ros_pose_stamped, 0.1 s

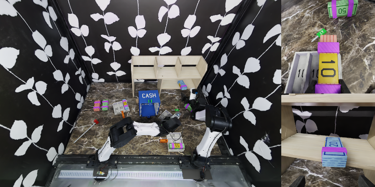R 496 -332 142, 97 22 -3, 22 -97 1, 78. L 264 -186 85, 65 -47 -60, -67 -73 -15, 31. Camera -134 55 883, 64 0 -77, 1 -100 1
right_pose: {position: {x: 0.4961, y: -0.3318, z: 0.1418}, orientation: {x: -0.714, y: -0.084, z: -0.691, w: 0.075}}
right_gripper: {position: 0.0785}
left_pose: {position: {x: 0.2636, y: -0.1859, z: 0.0847}, orientation: {x: 0.820, y: -0.358, z: 0.436, w: 0.097}}
left_gripper: {position: 0.0312}

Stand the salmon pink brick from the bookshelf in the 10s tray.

right_pose: {position: {x: 0.5054, y: -0.3380, z: 0.1386}, orientation: {x: -0.717, y: -0.065, z: -0.691, w: 0.064}}
right_gripper: {position: 0.0795}
left_pose: {position: {x: 0.2662, y: -0.1844, z: 0.0820}, orientation: {x: 0.818, y: -0.352, z: 0.445, w: 0.092}}
left_gripper: {position: 0.0152}
